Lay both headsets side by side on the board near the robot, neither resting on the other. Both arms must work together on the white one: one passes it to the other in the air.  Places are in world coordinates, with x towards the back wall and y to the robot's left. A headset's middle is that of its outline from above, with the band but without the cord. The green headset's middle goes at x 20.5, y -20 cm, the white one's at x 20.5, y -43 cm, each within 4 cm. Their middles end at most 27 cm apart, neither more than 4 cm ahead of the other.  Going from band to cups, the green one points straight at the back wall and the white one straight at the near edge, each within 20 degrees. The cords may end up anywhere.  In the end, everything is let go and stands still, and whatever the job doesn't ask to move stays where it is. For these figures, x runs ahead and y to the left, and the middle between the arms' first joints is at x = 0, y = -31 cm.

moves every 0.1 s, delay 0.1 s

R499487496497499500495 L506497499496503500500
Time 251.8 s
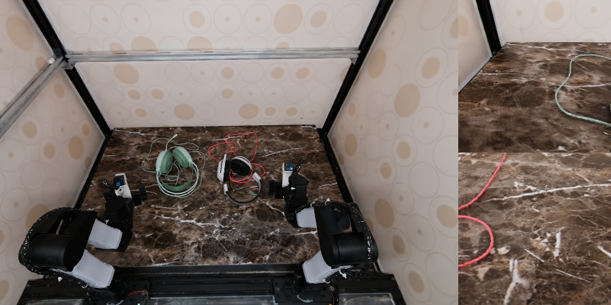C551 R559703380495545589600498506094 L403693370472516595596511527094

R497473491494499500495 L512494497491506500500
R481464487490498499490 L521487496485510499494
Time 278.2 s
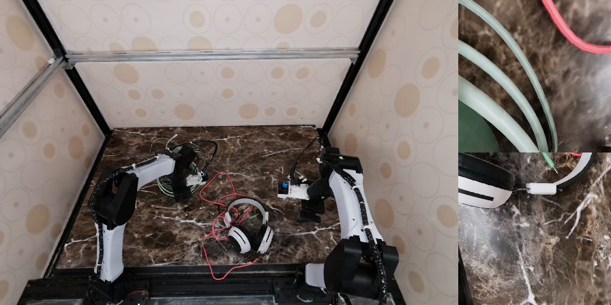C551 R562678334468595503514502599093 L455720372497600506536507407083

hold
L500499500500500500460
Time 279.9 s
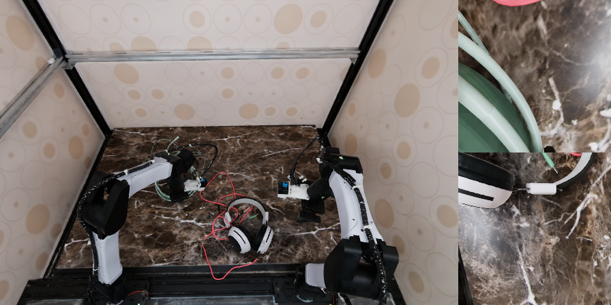C551 R562678334468595503514502599093 L455714359495600501533503406012

L513484448507508497490
L513489446507509497490
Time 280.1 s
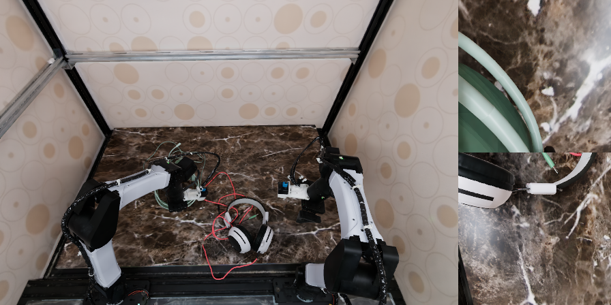C551 R562678334468595503514502599093 L456712348495600500528501404012

L515490448508508496490
L517491450509508495490
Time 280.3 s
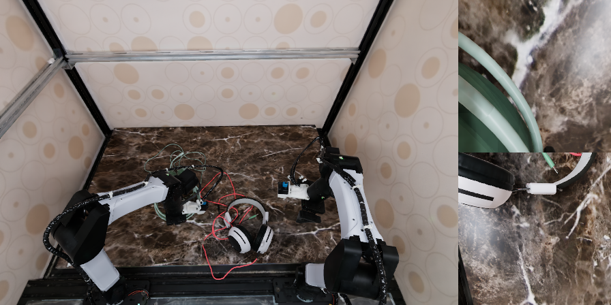C551 R562678334468595503514502599093 L457712335494600499521500402012

L518492451509507495490
L517496455508506495490
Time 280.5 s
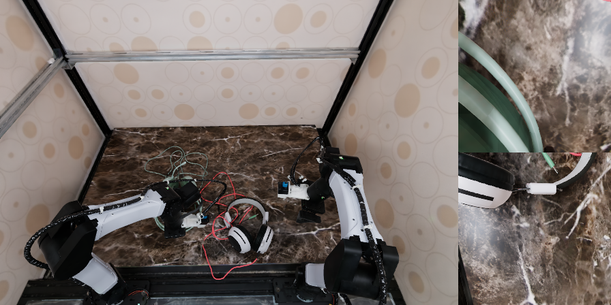C551 R562678334468595503514502599093 L459711324494600500515501401012

L516499460508504495490
L514506474507502495490
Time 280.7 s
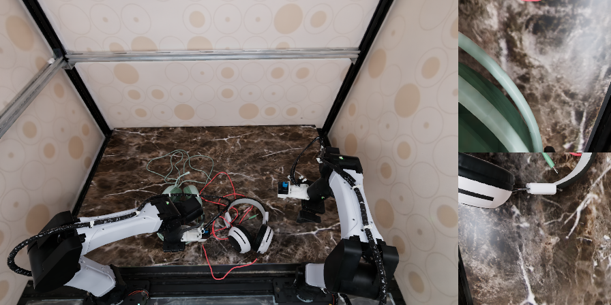C551 R562678334468595503514502599093 L460711314494600501509501400012

L513511485507500495490
L513514498507498494490
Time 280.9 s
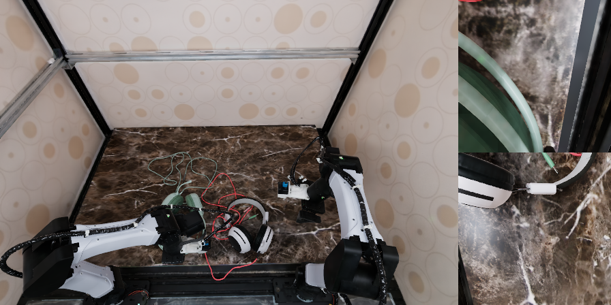C551 R562678334468595503514502599093 L461713308494600501506501400012

L513515505507498494490
L513512509507499494490
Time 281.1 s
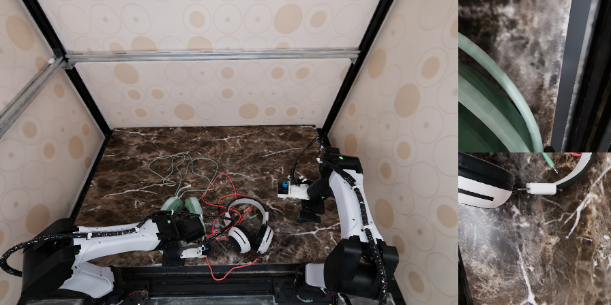C551 R562678334468595503514502599093 L461716306495600502507502400012

L511511509506499496490
L509508508504500497490
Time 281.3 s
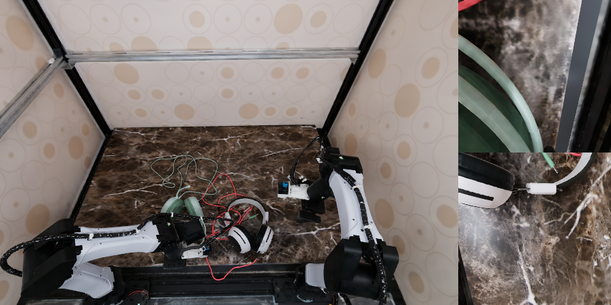C551 R562678334468595503514502599093 L462718307497600504508505400012

L508505506503500498490
L506503504502500498490
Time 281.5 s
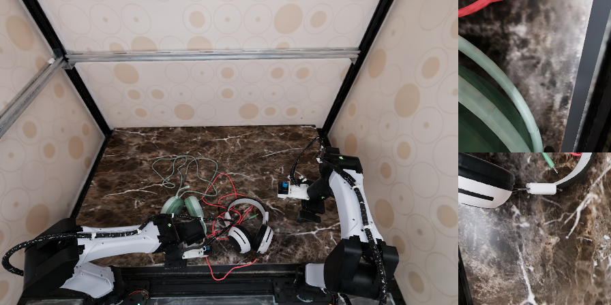C551 R562678334468595503514502599093 L462719307497600506508506401012

L505503503
L505503503
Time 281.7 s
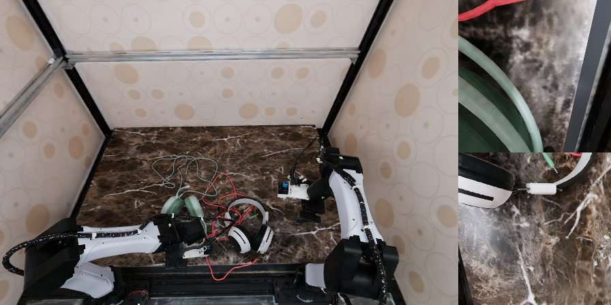C551 R562678334468595503514502599093 L463719308498600506508506401012

L504503503
L504502502
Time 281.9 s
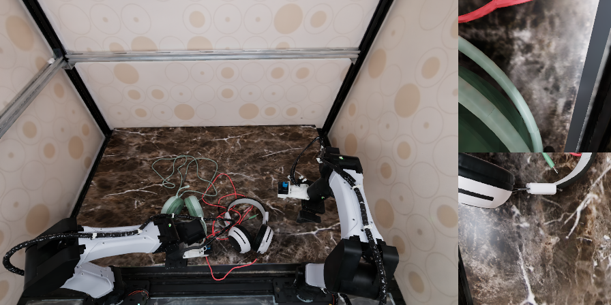C551 R562678334468595503514502599093 L463719308498600506509507401012

L503501501
L503501501
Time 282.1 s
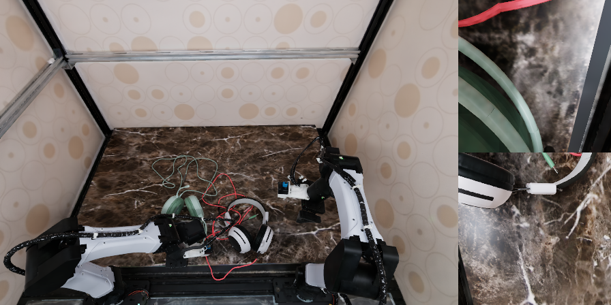C551 R562678334468595503514502599093 L463719308498600507509507401012

L502500500
hold
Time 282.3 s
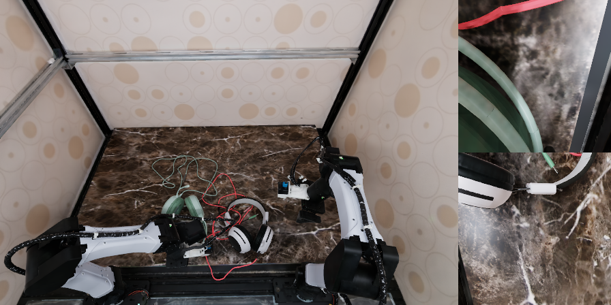C551 R562678334468595503514502599093 L463719309498600507509508401012

hold
hold
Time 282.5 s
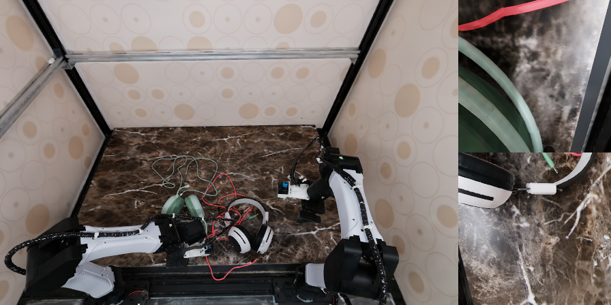C551 R562678334468595503514502599093 L463719309498600508509508401012

L501500499500501499540
L501500499500501499540
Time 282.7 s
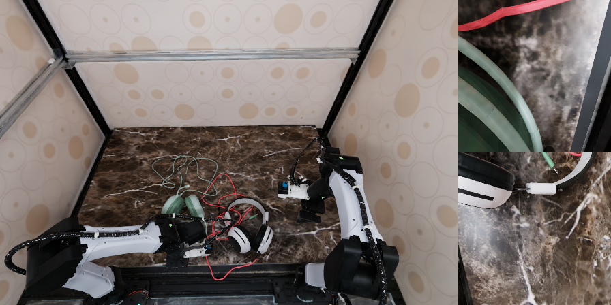C551 R562678334468595503514502599093 L464720309498600508509508401017

L500500499500501500540
L499499500500500501522
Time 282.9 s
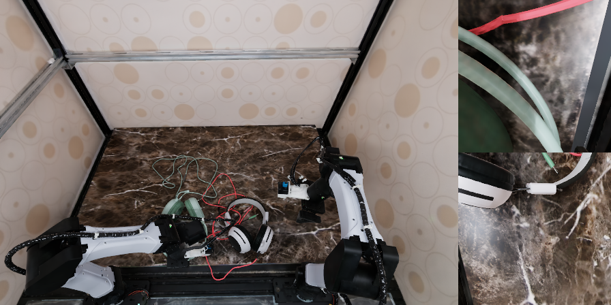C551 R562678334468595503514502599093 L464720308500600508508508401053

L498498500500500501515
L498498501500500501505
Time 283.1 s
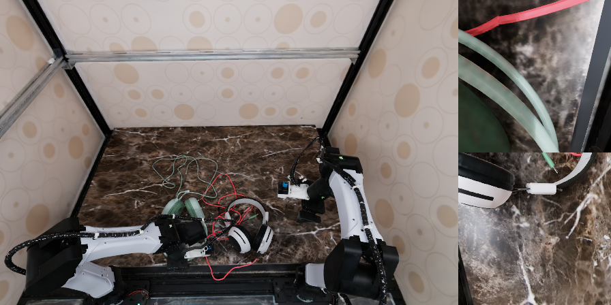C551 R562678334468595503514502599093 L464720308500600507508507401069

L499498501
hold
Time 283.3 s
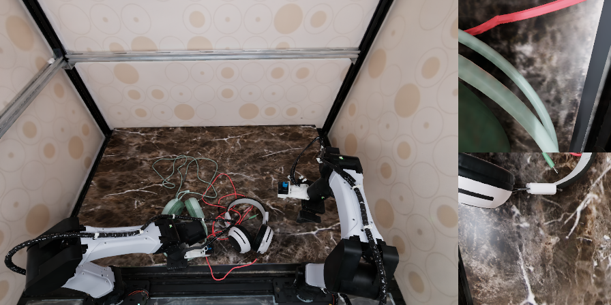C551 R562678334468595503514502599093 L464720308499600507508507401071

L500498501
L501485501
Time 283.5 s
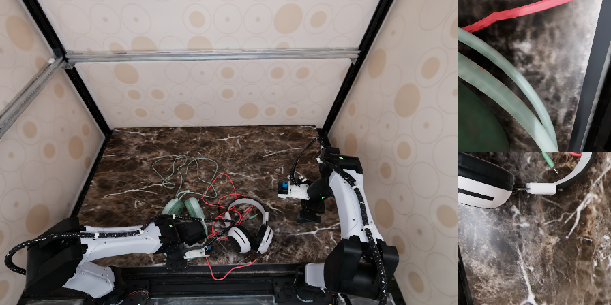C551 R562678334468595503514502599093 L464720308499600507508507401071

L501471500
L497453501
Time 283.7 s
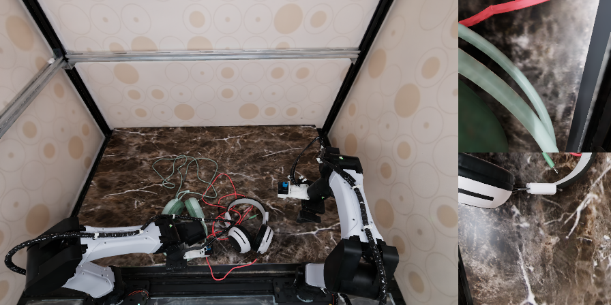C551 R562678334468595503514502599093 L463719308498600506508506401071

L492442501
L475444502501500500509
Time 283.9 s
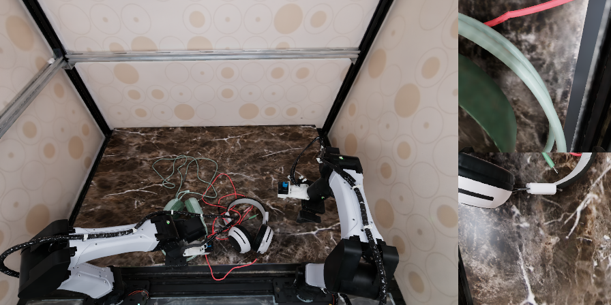C551 R562678334468595503514502599093 L464711308500600508508508401071

L461452503500500502509
L446461506499500504512
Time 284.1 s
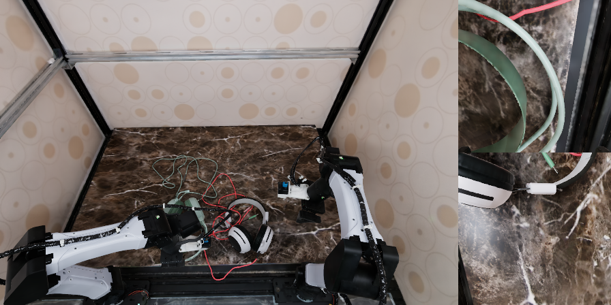C551 R562678334468595503514502599093 L462702309503600509508509401077

L440465507498501504507
L443470508498503503509
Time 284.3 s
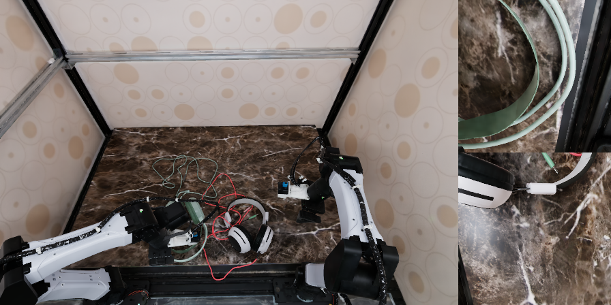C551 R562678334468595503514502599093 L453696311501600509511509401085

L447474506498505502505
L461481503498507502505
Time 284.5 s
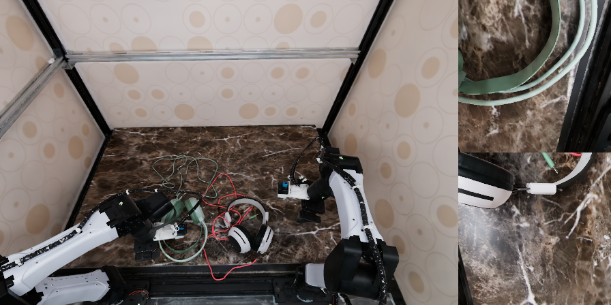C551 R562678334468595503514502599093 L443692313500600509514509401090

L471485502499507501500
L486490500499507500500
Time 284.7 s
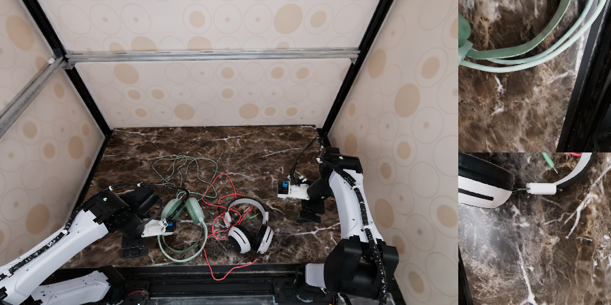C551 R562678334468595503514502599093 L436689314498600508513508401093

L495493500500506499500
L500494500500504499500
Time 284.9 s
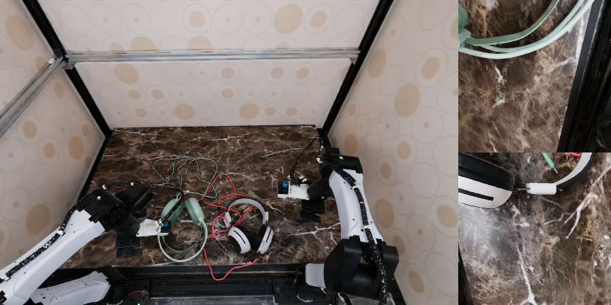C551 R562678334468595503514502599093 L434688314498600507510507401093

L502495501501502498500
L502495502
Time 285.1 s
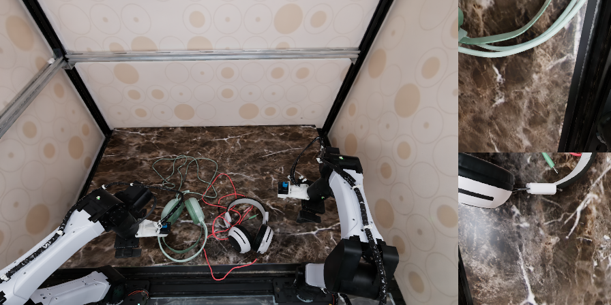C551 R562678334468595503514502599093 L433688313497600506508507401093

L503495502
L502496502
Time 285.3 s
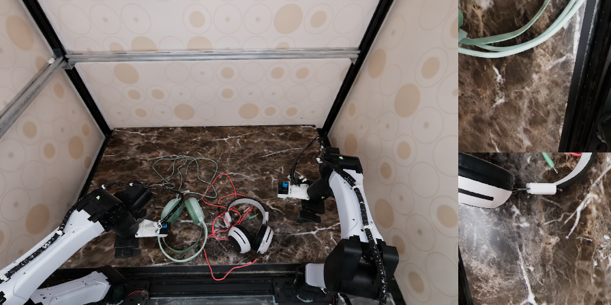C551 R562678334468595503514502599093 L434688313498600507507507400093

L502497501
hold
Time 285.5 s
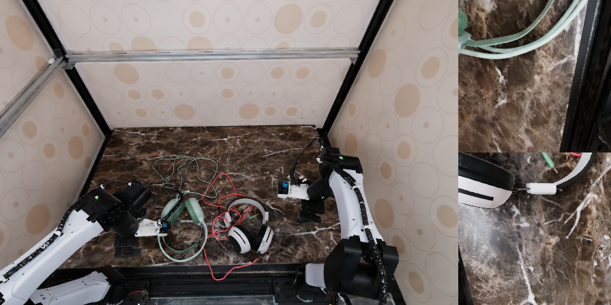C551 R562678334468595503514502599093 L434687314499600507507507401093

hold
hold
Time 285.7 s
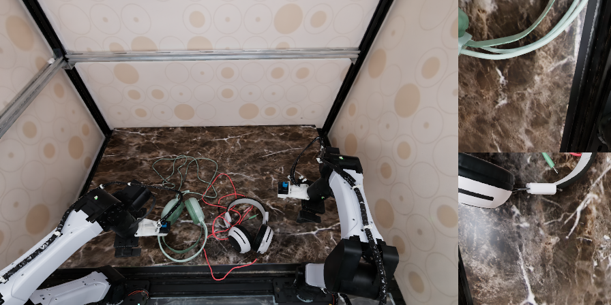C551 R562678334468595503514502599093 L434687314499600508507508401093

hold
hold
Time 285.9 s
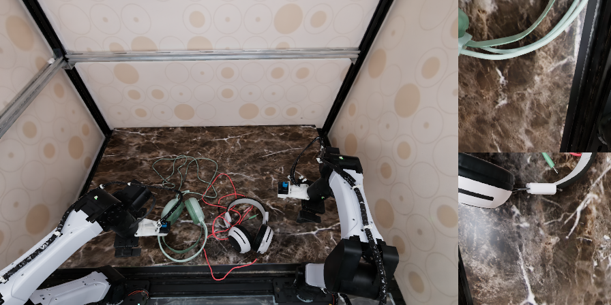C551 R562678334468595503514502599093 L434687314499600508507508401093

hold
hold
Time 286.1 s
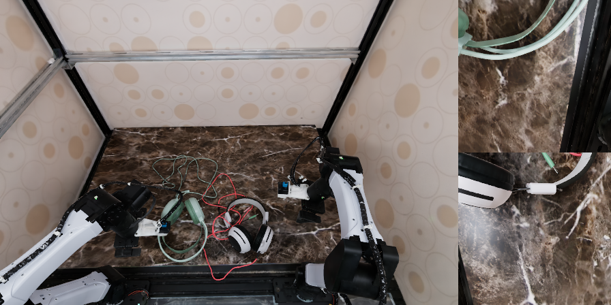C551 R562678334468595503514502599093 L434687314499600508507508401093

hold
hold
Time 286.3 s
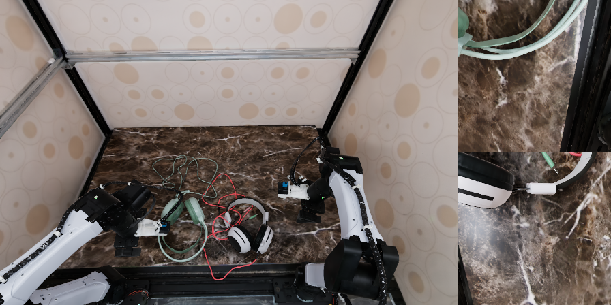C551 R562678334468595503514502599093 L434687314499600508507508401093

hold
hold
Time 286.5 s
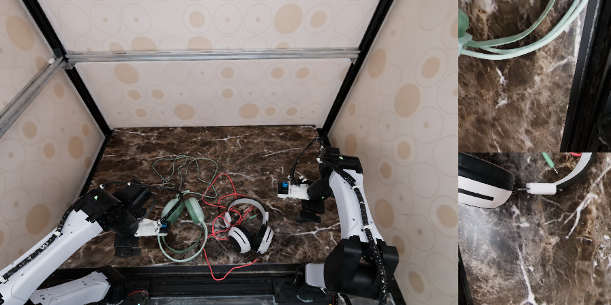C551 R562678334468595503514502599093 L434687314499600508507508401093

hold
hold
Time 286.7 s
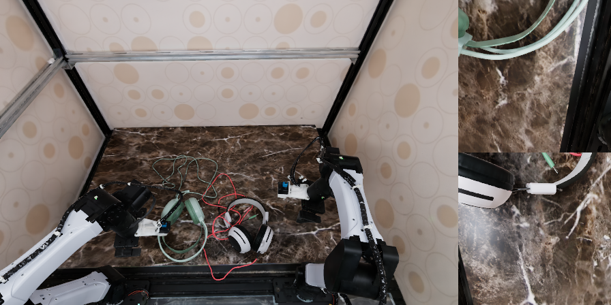C551 R562678334468595503514502599093 L434687314499600508507508401093

done
